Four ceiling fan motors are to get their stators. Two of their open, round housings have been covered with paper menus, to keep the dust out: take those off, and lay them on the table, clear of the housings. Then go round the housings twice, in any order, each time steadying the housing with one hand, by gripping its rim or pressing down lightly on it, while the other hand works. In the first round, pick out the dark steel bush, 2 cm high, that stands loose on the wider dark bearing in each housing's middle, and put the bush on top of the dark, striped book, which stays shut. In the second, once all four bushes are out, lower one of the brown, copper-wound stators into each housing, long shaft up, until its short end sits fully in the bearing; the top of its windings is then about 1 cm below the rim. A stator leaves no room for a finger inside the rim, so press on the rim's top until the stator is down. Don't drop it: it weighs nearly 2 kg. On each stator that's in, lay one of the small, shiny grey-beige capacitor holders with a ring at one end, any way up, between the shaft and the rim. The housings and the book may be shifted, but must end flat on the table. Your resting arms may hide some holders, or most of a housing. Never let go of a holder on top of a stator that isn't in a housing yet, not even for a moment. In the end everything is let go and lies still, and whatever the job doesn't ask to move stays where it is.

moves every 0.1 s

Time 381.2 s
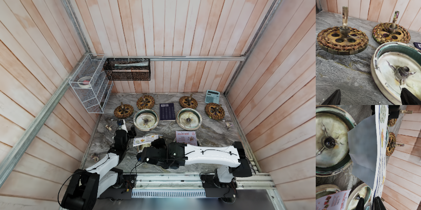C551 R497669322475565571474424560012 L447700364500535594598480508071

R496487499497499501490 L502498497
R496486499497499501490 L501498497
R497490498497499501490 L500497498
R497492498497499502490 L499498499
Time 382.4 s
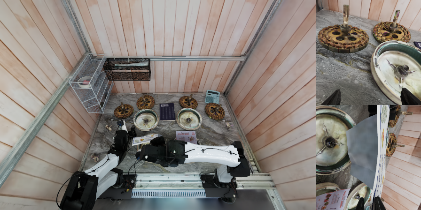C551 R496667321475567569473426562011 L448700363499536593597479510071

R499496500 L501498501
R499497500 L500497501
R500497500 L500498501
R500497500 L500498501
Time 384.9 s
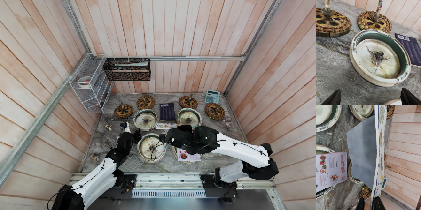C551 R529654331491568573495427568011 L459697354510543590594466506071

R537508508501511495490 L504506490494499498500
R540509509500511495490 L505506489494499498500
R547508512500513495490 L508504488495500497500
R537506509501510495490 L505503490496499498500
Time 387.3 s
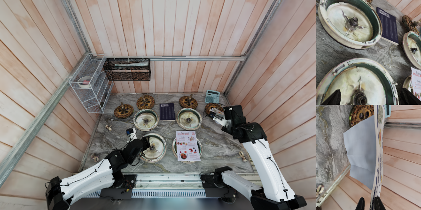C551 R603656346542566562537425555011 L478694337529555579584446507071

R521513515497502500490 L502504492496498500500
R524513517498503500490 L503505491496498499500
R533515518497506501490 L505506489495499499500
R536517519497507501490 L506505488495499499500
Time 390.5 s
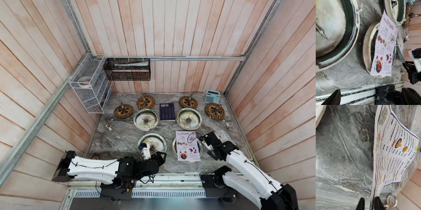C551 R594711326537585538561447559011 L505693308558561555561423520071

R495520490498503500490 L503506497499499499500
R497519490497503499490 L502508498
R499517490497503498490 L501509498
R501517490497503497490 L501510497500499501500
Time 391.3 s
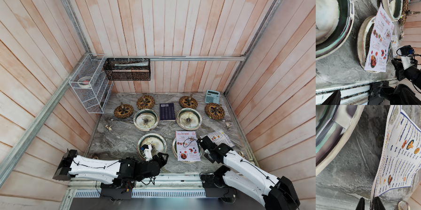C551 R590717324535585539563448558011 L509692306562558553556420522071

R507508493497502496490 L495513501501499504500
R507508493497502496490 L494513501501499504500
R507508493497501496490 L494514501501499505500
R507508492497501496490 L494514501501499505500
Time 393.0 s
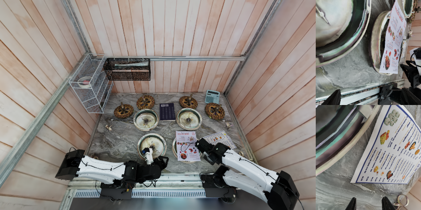C551 R588713321537585537560448561030 L510704305562560551557421522071

R494464490500504500500 L519506493494503489500
R497471503498508502500 L520507494494503488500
R497476516497511506500 L521508496494503488500
R491479532497512511500 L522511498494503489500
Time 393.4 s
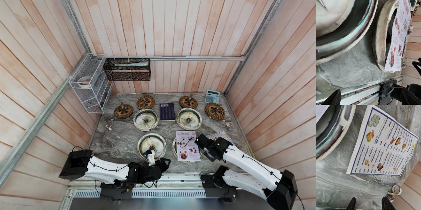C551 R587704323538586533567449554030 L513710303566558548554419524071

R485484539497509514500 L523508500494503489500
R482490537498505514500 L523502500495503489500
R479493540499504516500 L526497503496503490500
R478493543500505517500 L529495506497503491500
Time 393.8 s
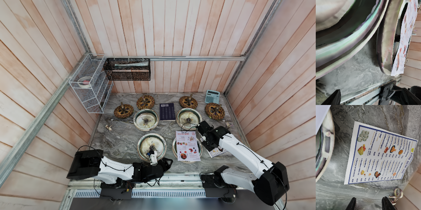C551 R585701333534591524578459548030 L517715305568557546551418526071

R479493545501506518500 L530494508498503493500
R478494548501507518500 L531489507498503493500
R478494549501507519500 L531485506499503492500
R478494549501507518500 L527486506499503493500
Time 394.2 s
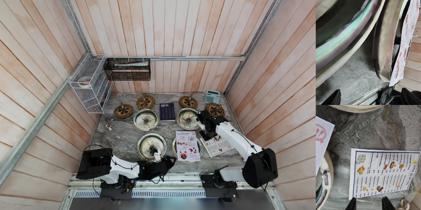C551 R582701346524595519587470539030 L523716308569556545550418527071

R478494550501508518500 L524490506499503494500
R478494548501509518500 L523491506499503495500
R479494546501509518500 L523491505499503495500
R483495534501507515500 L520490503499503495500
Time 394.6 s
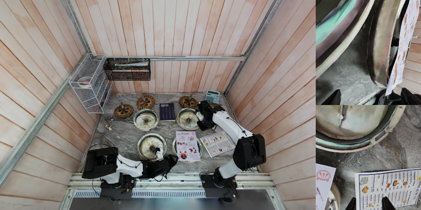C551 R579700360513598516594482530030 L527717310569556545549417527071

R484495528501506513500 L519490503499503495500
R486495525501505512500 L517491503499502496500
R487495525501505511500 L517492503499502496500
R489496522501505510500 L516492502499502496500
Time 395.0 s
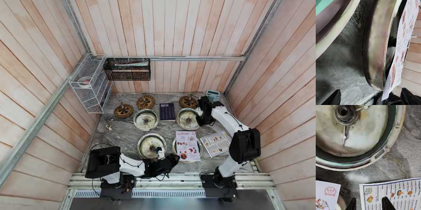C551 R576700367507598516596489525030 L529716311570556545549417527071

R489497518500504509500 L514492502499502496500
R490496516501503508500 L514492502499502496500
R491496515501503508500 L514491503499502496500
R492496514501503507500 L514491502499502496500
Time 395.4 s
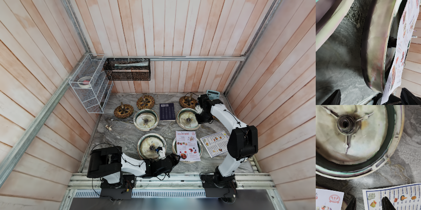C551 R575700371504599516598493521030 L530717311570556545549417527071

R492496515500503507500 L513491502499502496500
R492496514500502507500 L513492502499502496500
R492497510501501506500 L512492502500502496500
R493497507501501505500 L511492501500502496500
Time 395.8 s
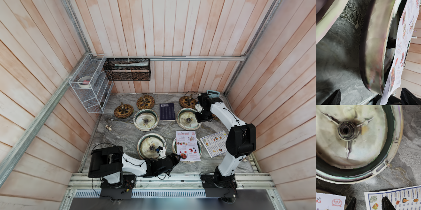C551 R575700373502599515598495519030 L530717312570556545549417527071

R494497506501500505500 L511491500499502496500
R494497505501500504500 L511491500499502496500
R494497506501500504500 L510492500499502496500
R494497506501500504500 L509493500499502497500
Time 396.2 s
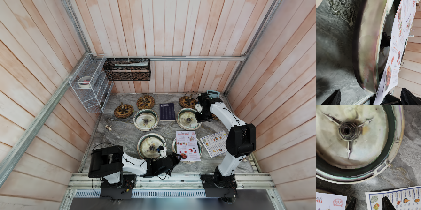C551 R574700373501599515598497519030 L532715312571555544547416527071

R495497506501500504500 L505496500
R497498504 L503498500
R499499502
hold
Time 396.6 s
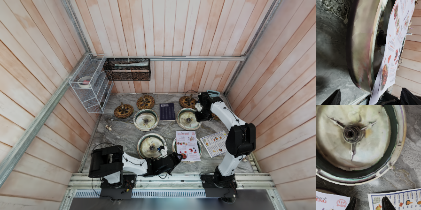C551 R573699374498599515598499518030 L533715312573554542547416527071

hold
hold
hold
R497500500501499500500 L500500501501500500460
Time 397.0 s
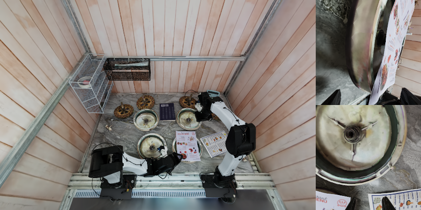C551 R573699374497599515598500518030 L533715312573554542547416527062

R494500498501498500500 L499500500500500500460
R491500496501496500500 L500488502500499501460
R489500494501496500500 L501476503499499502467
R487501492501495500500 L502462505498499503476
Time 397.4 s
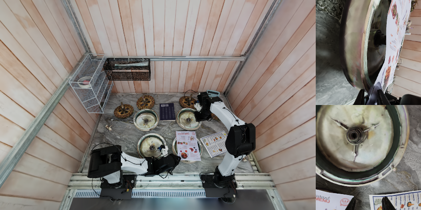C551 R572699374497599516598500520030 L535711312572555542547416527013

R488501491501495500500 L502454506498499503487
R490501490501496500500 L499459506497500505487
R491499490501496501516 L496468505496501509487
R490497490502496501516 L494473505496501511490
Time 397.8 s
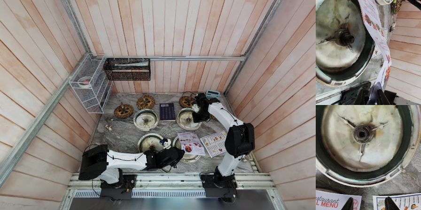C551 R569700373496599515597500523041 L538694316572554543546416529013

R490495490502496501509 L495470505496501511490
R492495491502497501500 L493478501496501509490
R492496491502497501500 L493476502496501509490
R492497490502497501500 L493475503496501509490
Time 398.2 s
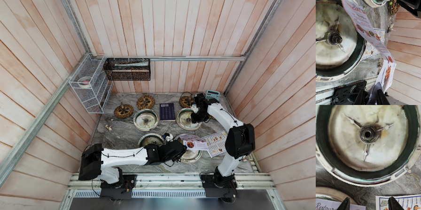C551 R566700372495599516597501525045 L540684319570559541550419531013

R491497490502496500500 L496468505496501508490
R492496491502497500500 L496477503497501507490
R494496492502497501500 L494488500497502509490
R495497492 L492497498496502511490
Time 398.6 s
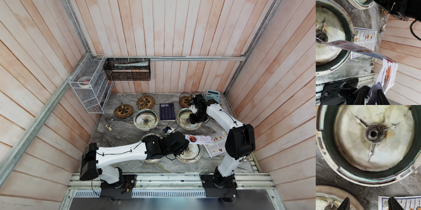C551 R564700371494598517596501528045 L541672321569560540551420532013

R496497492 L493495498496501510490
R495497492501497500500 L494492498497501507490
R495497492 L493495498497501506490
R496497492 L493499498498500506490
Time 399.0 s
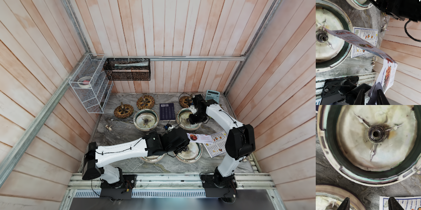C551 R563700371494598517596501529045 L541667321567563539554422533013

R497496492 L494500499498500506490
R497497492 L496498498498500505490
R497497492 L496497499498500505490
R497497492502498500500 L496496499498500504490
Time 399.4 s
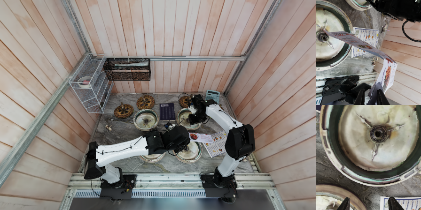C551 R563700371494598517596501530045 L541665322566565539556424533013

R498497492 L495500499498500504490
R499496493 L495503498499501504490
R499496494 L495505498499501504490
R499496494 L496505498499500503490
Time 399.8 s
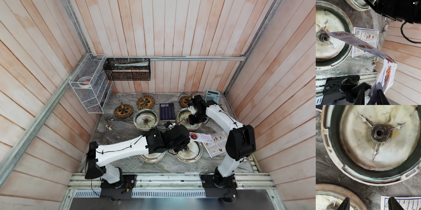C551 R562700370494598517595501530045 L541664322565566538557425533013

R499497495 L496504498
R500498497 L497503498
L497502498
L498501499
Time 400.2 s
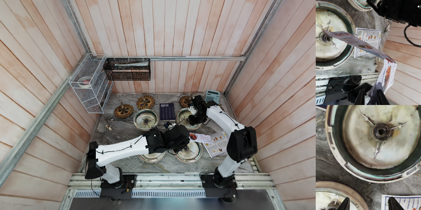C551 R562699369493598518595501531045 L540665322564567538558426534013

hold
hold
hold
R497500498500499500500 L489491505
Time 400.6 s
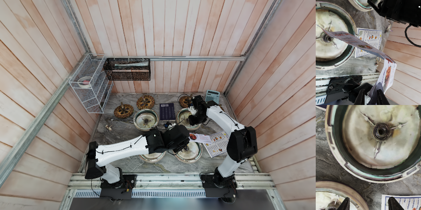C551 R562699369493598518595501531045 L540665322563568538559427534013

R493501496500498501500 L478482510499498500490
R492500496 L476480511
R492499496500497501500 L467477511500498499490
R492498497 L461479509501499499490
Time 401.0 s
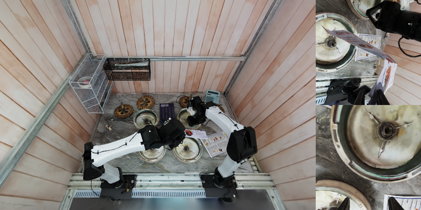C551 R560700367493598518594501534045 L533661326561568540557427537013

R491499496501497501500 L459484509501499500490
R491499496501497501500 L456491509501499501490
R491499496501497501500 L455500509500499502490
R491498496501498501500 L454506509499499503490
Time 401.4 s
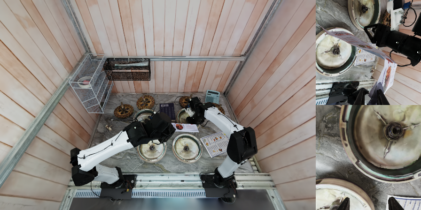C551 R557700366492598518593501537045 L520655332560567544554426540012

R491499496501498501500 L454506509
R491499496501498501500 L455504508500500502490
R491499496501498501500 L455505507
R493499498 L470505502
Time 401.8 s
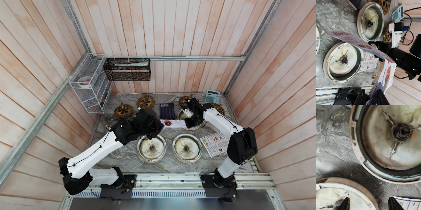C551 R554700364491598518592501540045 L505655337557567547552426542012

R493499497501499501500 L470506502500502502490
R493499497501499501500 L469507504499502501490
R492499496501498501500 L460508507499501501490
R494499498 L469506504
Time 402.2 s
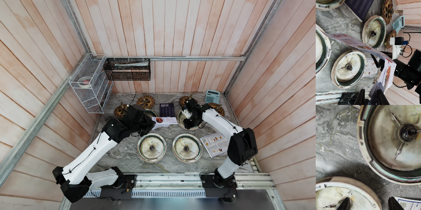C551 R552700363490598519591501542045 L494655342555568549550426545012

R494499498501499501500 L471505501500503501490
R493499498501499501500 L471506501500504501490
R492499496501498501500 L462507506500502500490
R493499497 L472506502
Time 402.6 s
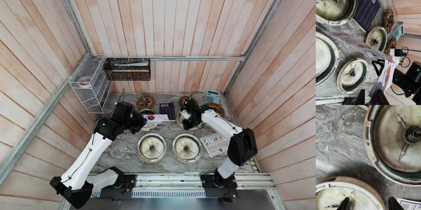C551 R550700362489598519590501544045 L482655346552568552548426547012

R494499497501499501500 L474506500500504500490
R493499498501499501500 L473505501500505500490
R492499497501498501500 L464505505500503500490
R493499498 L475504502500504500490
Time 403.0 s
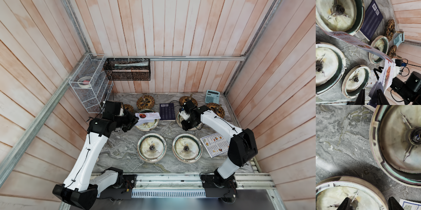C551 R548700361489597519589501546045 L472656349550568553547427549012

R494499498501499501500 L478502502501505499490
R493499497501499501500 L476500504501505499490
R492499496501498502500 L466498509502503499490
R493499497 L477498506502504499490
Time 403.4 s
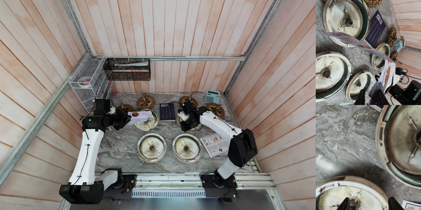C551 R546700360488597520588501548045 L459657353548569554545428552012

R493498498 L479499504502505499490
R492498498501498501500 L477500505502505498490
R490499497 L468499509503503498490
R493499498 L478500506503503499490
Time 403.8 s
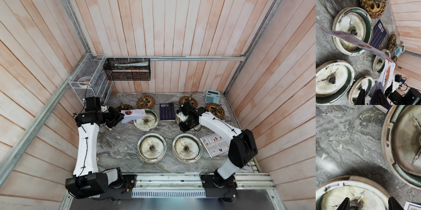C551 R544700359487597520586501550045 L448658357547569555544428553012

R493499498501499501500 L480501505503504499490
R493499498501499501500 L476500506503504499490
R491499497501498502500 L467501510502502498490
R490499496501498502500 L464505511502501498490
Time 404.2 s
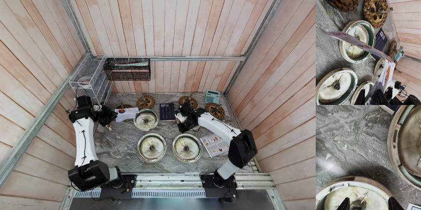C551 R541700358486597520585502552045 L437659360546569556543428554012

R490499496501498502500 L467507508502502498490
R490499496501498501500 L472505506503503498490
R489499496501497501500 L471507504503502499490
R488499495502497501500 L470511502503502499490
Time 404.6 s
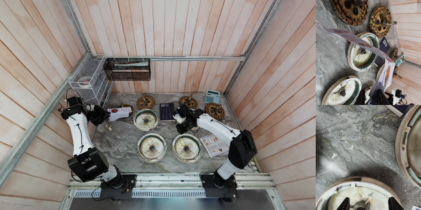C551 R538700356484597520583502556045 L424663363544569557541428556012

R491499497 L481508500503502498490
R491499497501498502500 L494514489503503498490
R491499498501498502500 L505519479503504498490
R492499498 L508519478503504498490
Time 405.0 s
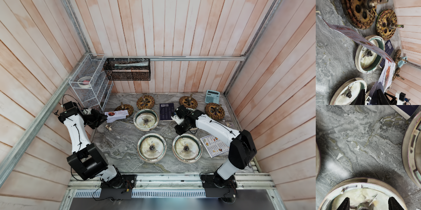C551 R535701354483596521581502558045 L420670360545570556540429557012

R491499497501498501500 L507517474503503500490
R490499496501498501500 L506516472504504501490
R491499497 L506516471504503501490
R490499497501498501500 L506518468502503501490
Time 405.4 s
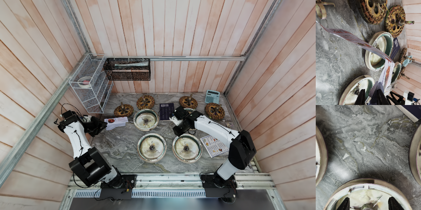C551 R533700353482596521579502561045 L419676352543571556541429557012

R490499497501498501500 L508520466501504502490
R490500497 L509520466499503502490
R490500497501498501500 L509524464496503504490
R490500498501498501500 L509527463494503505490
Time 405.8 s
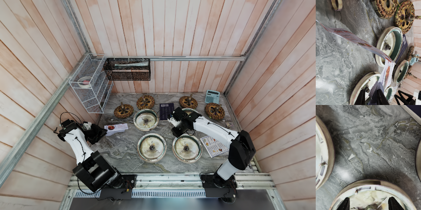C551 R530700351481596521577502563045 L419682342541573555544432558012

R491500498 L508528465493503505490
R490501498501498501500 L507532465491503505490
R490501498501498501500 L507535466491503506490
R490501499 L506536468491502506490
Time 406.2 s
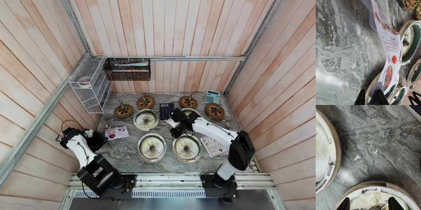C551 R527700350479596521576502565045 L420690334538579549548438563012

R490502498501498501500 L505537469493502506490
R490502498501498501500 L503538472494502506490
R490502498 L502537475495502505490
R490503498501498500500 L502537477496503505490
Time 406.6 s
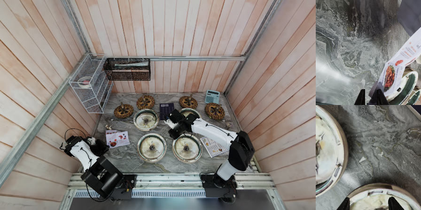C551 R524700348477595521574502568045 L421702325534584542550446568012

R491503498 L501534480498503505490
R491503499501498500500 L502531482498503504490
R493504501 L502524486499503504490
R494504502 L502520488501502503490
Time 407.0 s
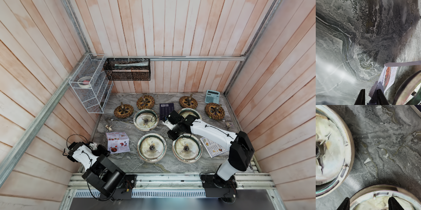C551 R522700347476595521572503570045 L421711320532587538552450569012

R494504502501499500500 L503517489
R494505501 L505515490
R494505501 L506513492502503499490
R495505501 L506511493502503499490
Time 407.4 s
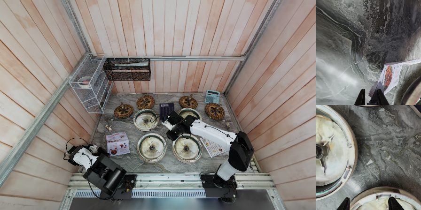C551 R520699346475594522571503571045 L420715317530587539553451569012

R496506501 L506511493502502498490
R497506502500500498500 L508512493501502498490
R497506502 L509512493501502497490
R497506503 L509509494501502497490
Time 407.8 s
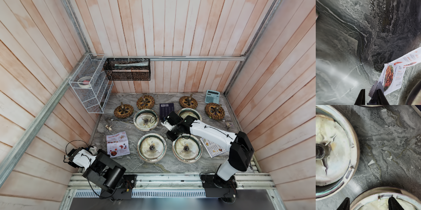C551 R520699345475594522570502571045 L419717316530587540554450568012

R498506503 L509506496501501497490
R498506504 L509505497
R498505504 L510504497501501497490
R498504503 L510504497501501497490
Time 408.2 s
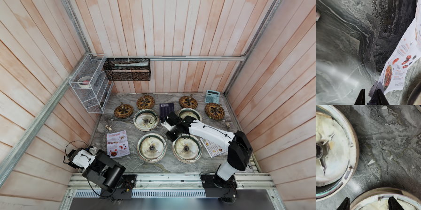C551 R520701345477595521570502571045 L419718315530587540554450568012

R498500503 L510504497501501497490
R497497503 L508502498
R497496503 L505500500
R498497502 L503499501
